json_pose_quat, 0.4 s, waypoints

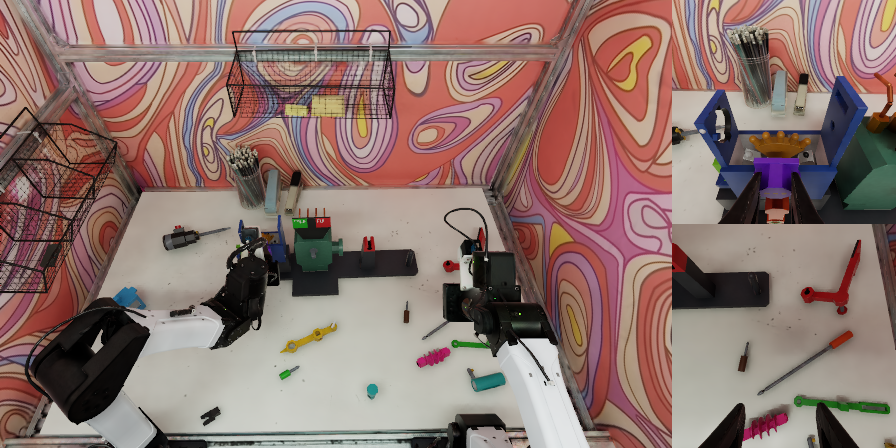R 257 -309 184, 62 -1 -79, -1 -100 0, 50. L 407 121 143, 96 2 -27, 2 -100 -1, 20. Camera -129 -56 880, 64 0 -77, -1 -100 0
{"right": {"position": [0.257, -0.309, 0.184], "rotation": [0.003, 0.945, -0.007, 0.326], "gripper": 0.050}, "left": {"position": [0.407, 0.121, 0.143], "rotation": [0.011, -0.796, -0.005, -0.605], "gripper": 0.020}}

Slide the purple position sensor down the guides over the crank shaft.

{"left": {"position": [0.407, 0.121, 0.134], "gripper": 0.008}}
